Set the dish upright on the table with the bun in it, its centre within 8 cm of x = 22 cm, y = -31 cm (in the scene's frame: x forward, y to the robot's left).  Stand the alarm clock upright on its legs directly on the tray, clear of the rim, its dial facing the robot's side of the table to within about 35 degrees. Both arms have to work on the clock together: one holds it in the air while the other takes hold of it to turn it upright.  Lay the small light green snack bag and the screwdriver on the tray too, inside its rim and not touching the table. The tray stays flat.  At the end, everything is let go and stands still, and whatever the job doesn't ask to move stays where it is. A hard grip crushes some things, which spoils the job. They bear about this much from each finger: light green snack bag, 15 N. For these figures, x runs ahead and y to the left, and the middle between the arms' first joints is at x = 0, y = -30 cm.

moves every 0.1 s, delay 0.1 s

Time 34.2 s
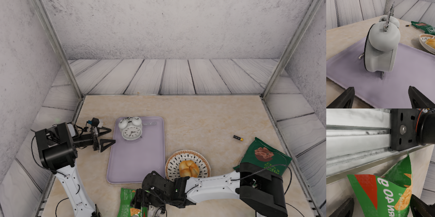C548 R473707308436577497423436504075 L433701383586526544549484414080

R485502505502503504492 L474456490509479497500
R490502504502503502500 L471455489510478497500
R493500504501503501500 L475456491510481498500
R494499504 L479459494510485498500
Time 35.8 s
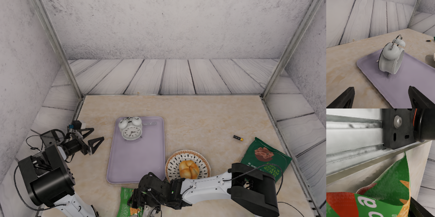C548 R470708309434575500425434505068 L423686377568520571573489433080

hold
hold
hold
R500499500500499500490
R500499500500499500490
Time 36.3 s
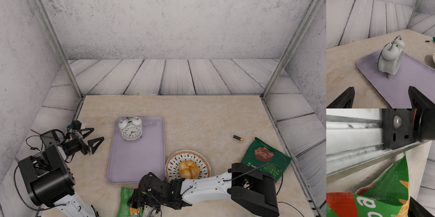C548 R470707309433575500425434505063 L423686376568519571573489433080

R500500500500499500494
hold
hold
hold
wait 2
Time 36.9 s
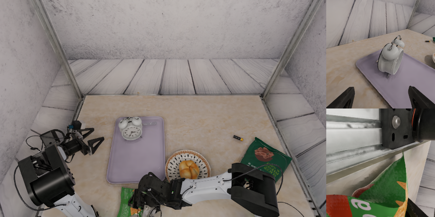C548 R470707309433575500426433505058 L423686376568519571573488433080

hold
hold
hold
hold
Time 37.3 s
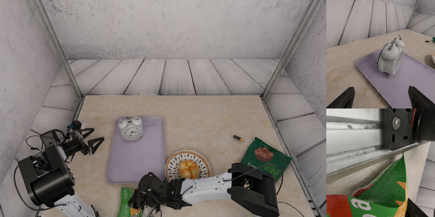C548 R470707309433574500426433504058 L423686376568519571573488433080

hold
R501500500500500500505
R501500500500500500505
hold
hold
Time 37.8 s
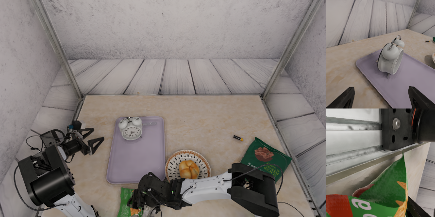C548 R470707309433574499426433504062 L423686376568520571573488433080

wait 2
R501500500500500500493
R501500500500500500493
R501500500
R500500499
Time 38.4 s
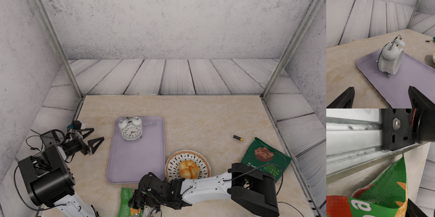C548 R470707309433575499426433504057 L423686376568520571573488433080

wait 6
R501486501
R501472501
R500460508500502500500
R497448515
R495456538501505502500
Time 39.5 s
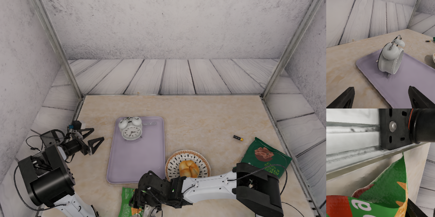C548 R470703309435576499424435505057 L423686376568520571573488433080

R499471559501508501500
R502487573500510499500
R503496577500510498500
R500503574499509498500
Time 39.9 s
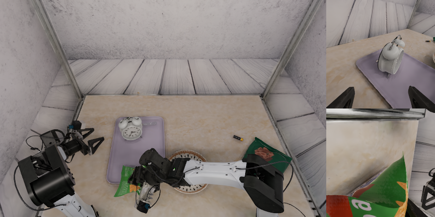C548 R469691332433573509428432513057 L423686376568520571573488433080

R500503572499509498500
R499503564499507499500
R498504557499506499500
R498515534499503499500
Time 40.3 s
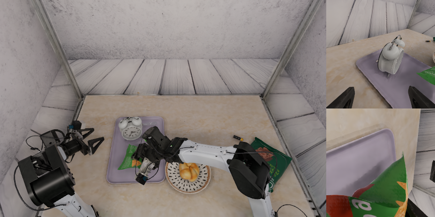C548 R470692355435574516429433522057 L423686376568520571573488433080

R498525515
R499522502
R496514498
R496507499
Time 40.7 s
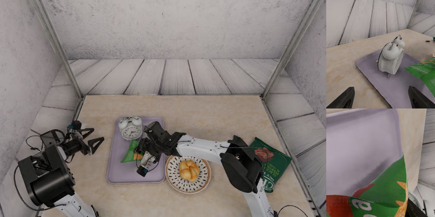C548 R471697360436575517428434524057 L423686376568520571573488433080

R495504500
R496505499
R496505499
R497505499
